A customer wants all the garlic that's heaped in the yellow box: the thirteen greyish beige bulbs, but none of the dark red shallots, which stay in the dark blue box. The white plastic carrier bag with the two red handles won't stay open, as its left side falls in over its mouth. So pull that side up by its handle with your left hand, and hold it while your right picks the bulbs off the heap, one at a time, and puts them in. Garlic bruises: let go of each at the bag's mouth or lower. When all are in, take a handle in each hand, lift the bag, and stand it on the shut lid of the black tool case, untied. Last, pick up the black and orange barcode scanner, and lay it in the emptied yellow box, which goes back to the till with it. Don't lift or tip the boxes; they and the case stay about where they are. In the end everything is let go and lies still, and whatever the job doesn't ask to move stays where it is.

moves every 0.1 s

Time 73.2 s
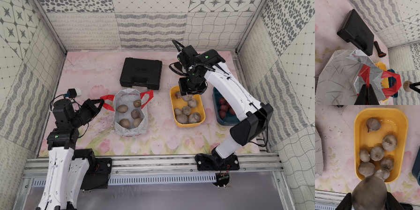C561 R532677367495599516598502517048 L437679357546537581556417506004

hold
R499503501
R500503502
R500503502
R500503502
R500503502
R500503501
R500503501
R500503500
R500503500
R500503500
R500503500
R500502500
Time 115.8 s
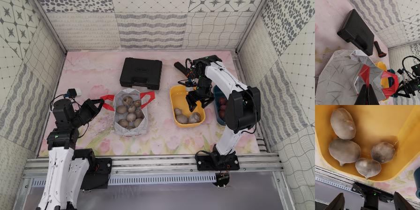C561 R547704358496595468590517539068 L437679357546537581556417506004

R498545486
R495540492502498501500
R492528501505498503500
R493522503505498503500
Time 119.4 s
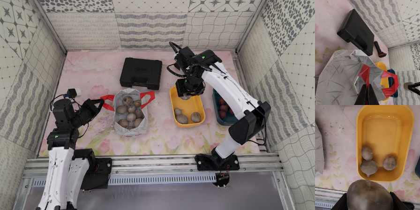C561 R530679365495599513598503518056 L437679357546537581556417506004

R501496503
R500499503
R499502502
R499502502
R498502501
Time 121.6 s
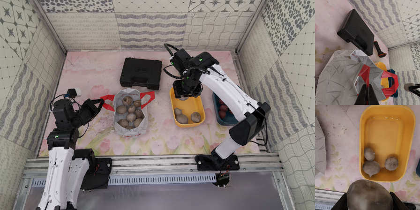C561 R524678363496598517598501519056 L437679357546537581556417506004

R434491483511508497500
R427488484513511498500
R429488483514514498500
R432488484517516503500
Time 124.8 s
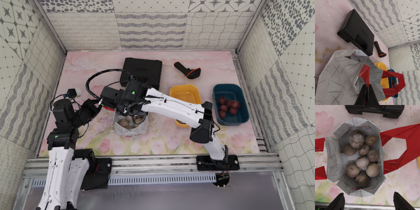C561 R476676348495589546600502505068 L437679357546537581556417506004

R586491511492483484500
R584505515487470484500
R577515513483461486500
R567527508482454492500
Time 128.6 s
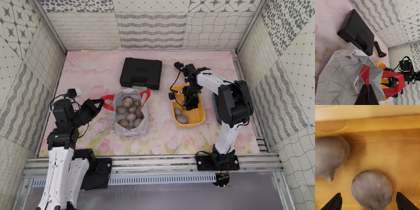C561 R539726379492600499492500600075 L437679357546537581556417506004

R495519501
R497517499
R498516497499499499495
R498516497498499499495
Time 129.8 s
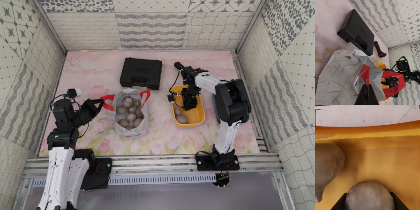C561 R538730379492600499491500600056 L437679357546537581556417506004

R500501500500500500495
R501490500500500500495
R502479500500500500506
R503461500500509500500
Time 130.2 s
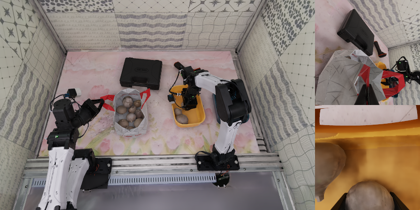C561 R538729379492600498491502600057 L437679357546537581556417506004

R504445501501518501500
R503432500503533502500
R503426496503543503500
R500427488502551504500
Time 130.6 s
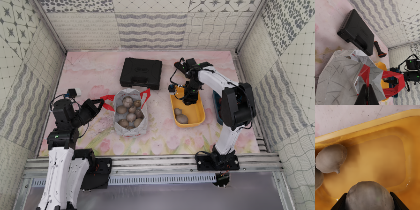C561 R538716380491600502512500599057 L437679357546537581556417506004

R498431483500554504500
R493436476499556504500
R489438473500557504500
R489439472501558503500
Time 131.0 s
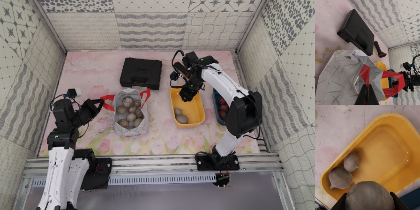C561 R534697374489599507563502578057 L437679357546537581556417506003

R492438472501559503500
R495442476502560502500
R498447478502561502500
R504462485503546501500
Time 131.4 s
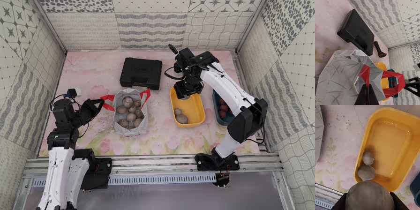C561 R528685368491599510590504543057 L437679357546537581556417506003

R509475492503531500500
R513483497504518499500
R510484500505511499500
R508484502506507500500
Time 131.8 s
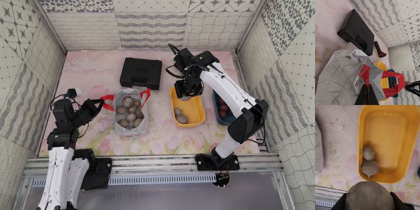C561 R529682365494599510598504520057 L437679357546537581556417506003

R508483503506505500500
R506484503506503500500
R505488502505501500500
R503495501
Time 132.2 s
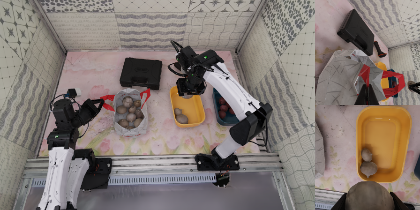C561 R530678366494599515598503517057 L437679357546537581556417506003

R502501501
R500503501
R499503501
R499503501
R499503501
R499503501
R499503500
R499503500
R499503500
R500503500
R500503500
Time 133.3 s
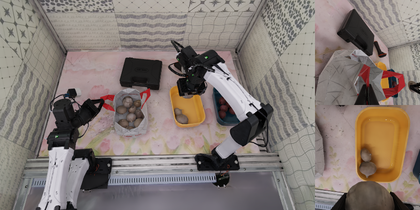C561 R531677366494599516598503518057 L437679357546537581556417506003

R500503500
R499502499
R500502499
hold
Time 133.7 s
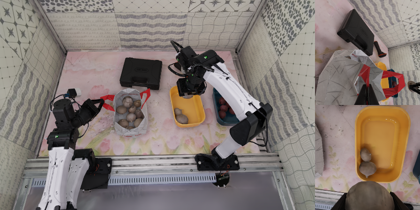C561 R531678366495599515598502518057 L437679357546537581556417506003

hold
hold
hold
R485498496502502503500
R470497492504503505500
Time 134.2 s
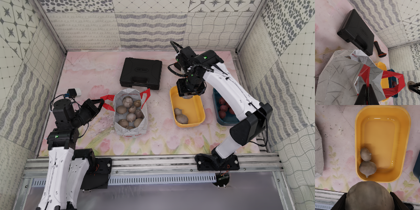C561 R529678365494599515598503518057 L437679357546537581556417506003

R448494485506505507500
R433491482508507508500
R425489483509509509500
R422486488511512510500
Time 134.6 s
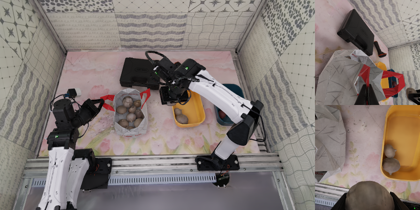C561 R512678357490598518598506521057 L437679357546537581556417506003

R422484490512514511500
R424483490512515511500
R424485490511514511500
R424488492511514511500
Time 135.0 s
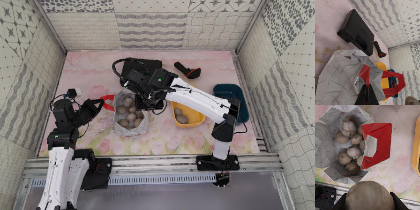C561 R483676349483595528598514515057 L437679357546537581556417506003

R431506503509512508500
R438523514507510505500
R458542530505508503500
R471552541504506503500
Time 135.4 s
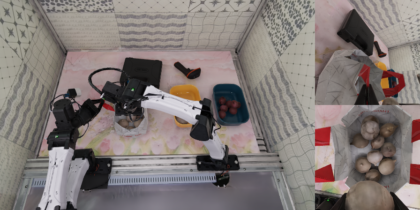C561 R465687350483594531598514510057 L437679357546537581556417506003

R483544541505505505500
R485535539505503506500
R483522528505501506500
R482515520504499506500
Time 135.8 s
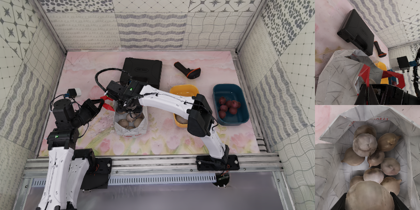C561 R464700360484593533599515505057 L437679357546537581556417506003

R485509512504499505500
R490506509503499503500
R492503506502500502514
R494501505502500502512
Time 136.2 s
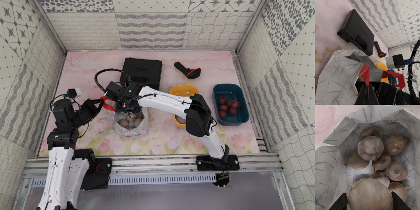C561 R461702361481592534598517507064 L437679357546537581556417506003

R495500504501500502507
R496500504
R497500504
R497501503
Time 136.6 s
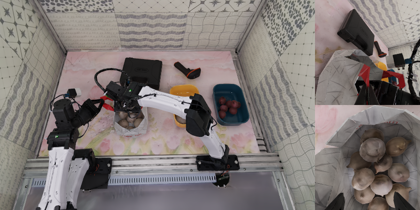C561 R460702362480592535598518507068 L437679357546537581556417506003

R500488495
R502475486
R507452473
R510432461
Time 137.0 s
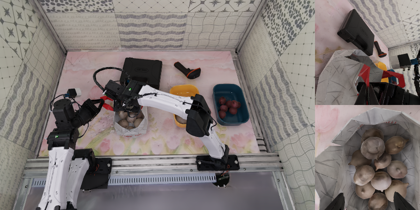C561 R460697359480592534598518508068 L437679357546537581556417506003

R527423457
R546422459
R575441477501501498500
R590456493501500499500
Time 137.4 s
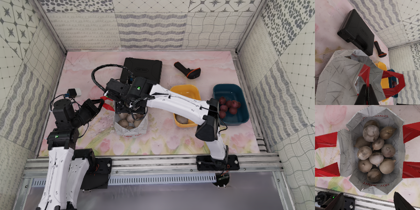C561 R471678348478592533598519510068 L437679357546537581556417506003

R596480505498490499500
R590495512495479501500
R577512513493469503500
R565522509492462504500
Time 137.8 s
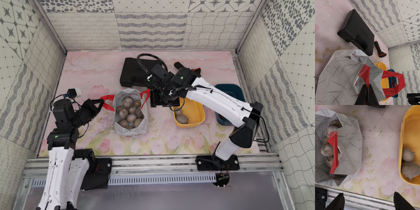C561 R504679355479595524597517518068 L437679357546537581556417506003

R553533506491457506506
R546540505492455507506
R543544504492454509500
R543545504493453510500
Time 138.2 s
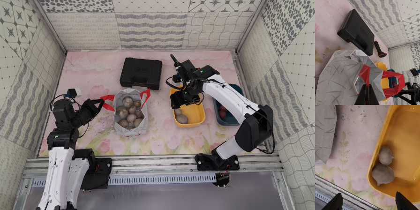C561 R526695360474597503587522545073 L437679357546537581556417506003

R534536504494454510500
R525532502493454510500
R513521497492454509500
R508511492491456509500
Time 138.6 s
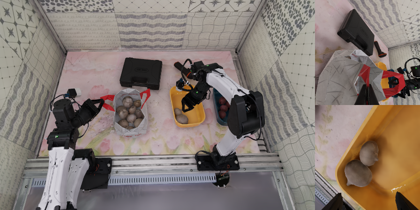C561 R537709364473595483562531572073 L437679357546537581556417506003

R501498491494468508500
R498490490496480507500
R497488487497490506500
R497488488496495505500
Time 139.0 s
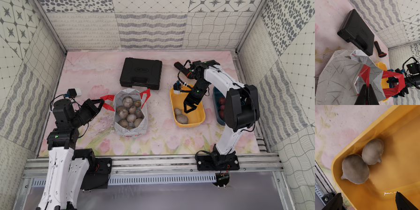C561 R537710364475594476545534583073 L437679357546537581556417506003

R496490489496498504500
R496490490496499504500
R496491492497500503500
R497493495
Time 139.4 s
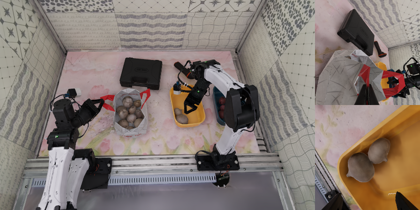C561 R537708362473592472542537583073 L437679357546537581556417506003

R499495497
R499496498
R500497500
R500498501
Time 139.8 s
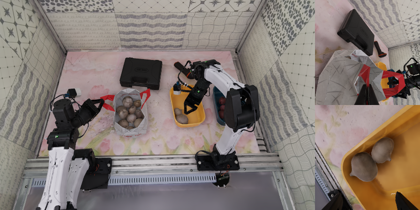C561 R536708361472591471542539582073 L437679357546537581556417506003

R500498501
hold
hold
hold
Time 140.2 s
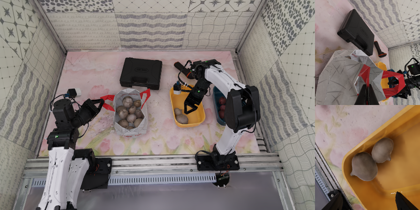C561 R536707361472592472542538582073 L437679357546537581556417506003

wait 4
R495518495500501500500
R489535489499502500500
R486544485498502501496
R483543486499502501500
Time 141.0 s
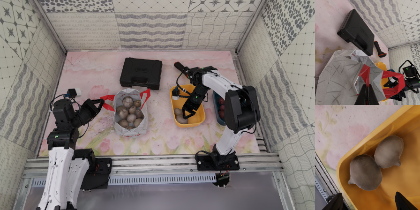C561 R535715357473591470544540581071 L437679357546537581556417506003

R485533495501503502500
R488526498501503503500
R491519499500503502500
R493516498
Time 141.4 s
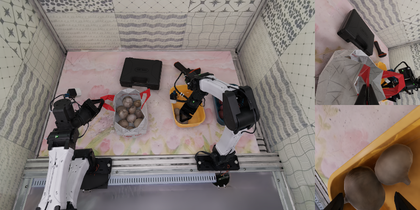C561 R532721356470591472546539580070 L437679357546537581556417506003

R495514497
R496513497
R498513496
R499512496
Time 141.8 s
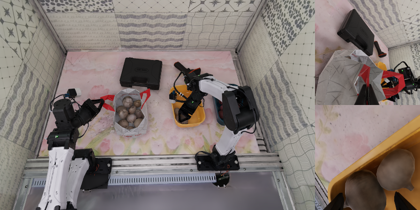C561 R531721357469591473546539580070 L437679357546537581556417506003

R500512495498499499495
R500512495498499499495
R501512495498499499491
R502511496498499498491
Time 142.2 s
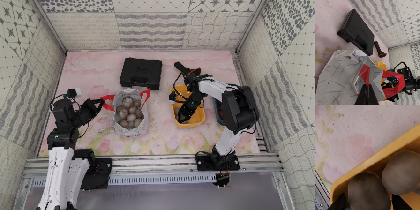C561 R530722355467590472545541579061 L437679357546537581556417506003

R503510499499499498491
R504508501500499497491
R503508501500499497495
R504508501500499497495
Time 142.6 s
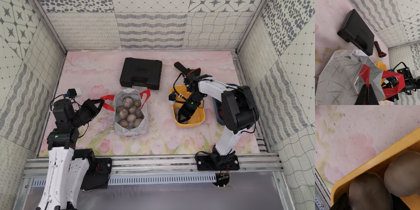C561 R530722355466590471545542579059 L437679357546537581556417506003

R507498504500499497495
R511488507500499497506
R517465514504511493500
R523443520508524489500
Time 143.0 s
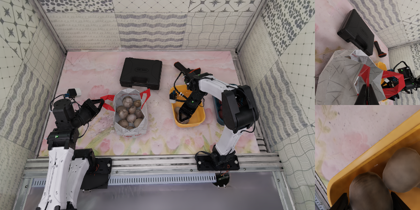C561 R532720358470592474550538578059 L437679357546537581556417506003

R518423520510535487500
R511410516511541487500
R500410509510544486500
R491416501507546486500
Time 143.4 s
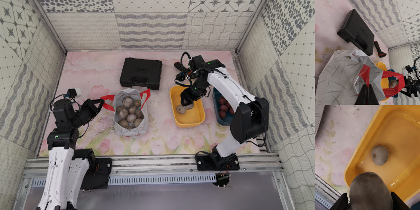C561 R534698367475597497575521563059 L437679357546537581556417506003

R491432496507547486500
R497444495508550486500
R507466495505539489500
R511480497502527492500
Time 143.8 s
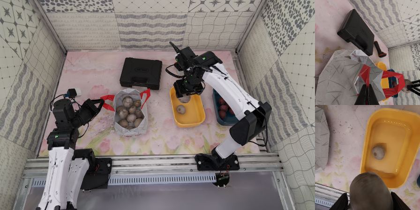C561 R527680366489598514596507529059 L437679357546537581556417506003

R513491499501516495500
R510493501501509497500
R507491502502506499500
R505491502502504500500
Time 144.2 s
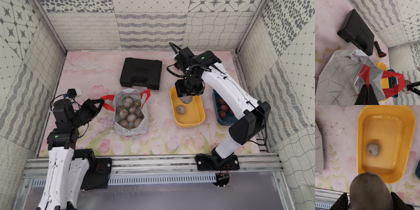C561 R530680366494599513598503519059 L437679357546537581556417506003

R503491501503502500500
R502493501
R502496501
R501496500
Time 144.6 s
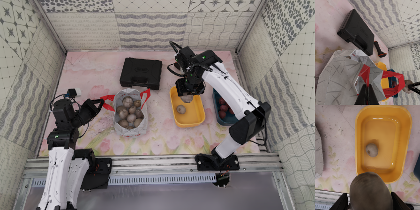C561 R530679366495599514598502518059 L437679357546537581556417506003

R500496500
R500496500
R500497500
R500498499
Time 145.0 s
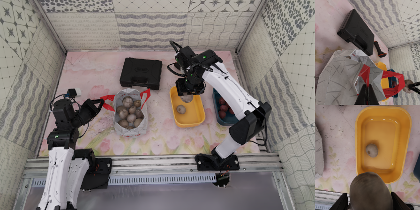C561 R530678366495599515598502518059 L437679357546537581556417506003

hold
hold
hold
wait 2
R485500496501501502500
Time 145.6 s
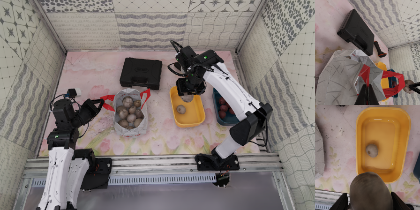C561 R530678366494599516598503518059 L437679357546537581556417506003

R471499491503503504500
R447496484505504506500
R429494480507506508500
R419492481508508509500
